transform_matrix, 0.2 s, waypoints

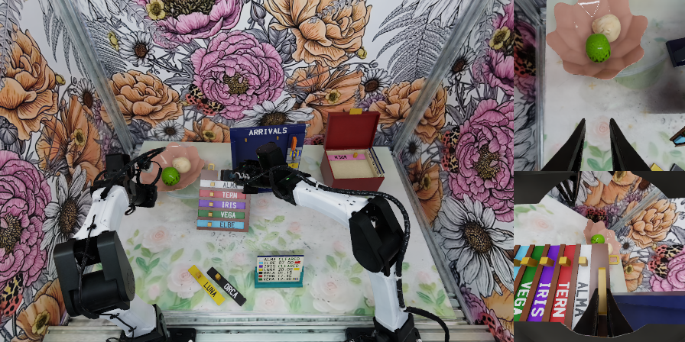R 431 123 192, 42 79 -44, 77 -6 63, 10. L 384 382 143, 53 -5 -85, -11 -99 -1, 29. Camera -140 58 887, 65 -2 -76, -1 -100 2
right matrix: -0.472 0.774 0.422 0.431 0.608 -0.061 0.792 0.123 0.638 0.630 -0.442 0.192; gripper: 0.010
left matrix: 0.842 -0.109 0.528 0.384 -0.096 -0.994 -0.052 0.382 0.531 -0.007 -0.847 0.143; gripper: 0.029

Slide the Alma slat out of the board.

right matrix: 0.056 0.993 0.102 0.422 0.642 -0.114 0.758 0.173 0.765 0.023 -0.644 0.092; gripper: 0.000
left matrix: 0.843 -0.111 0.526 0.384 -0.098 -0.994 -0.053 0.382 0.529 -0.007 -0.849 0.142; gripper: 0.030
